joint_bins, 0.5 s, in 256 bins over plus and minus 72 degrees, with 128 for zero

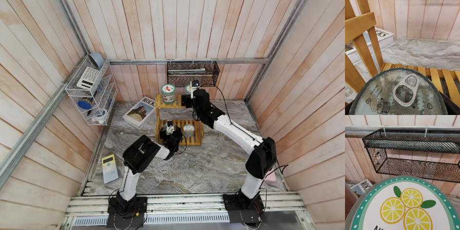R joints 35 104 96 -8 24 6, 497 -50 323, 95 15 -27, 16 -99 1, 88. L joints -41 119 53 42 -48 -17, 438 82 70, 96 14 -26, 14 -99 -1, 88. Camera -114 67 890, 63 -1 -78, -2 -100 -1

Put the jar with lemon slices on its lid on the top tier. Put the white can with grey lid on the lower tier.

133 110 113 124 133 130 255 117 114 115 121 118 121 255
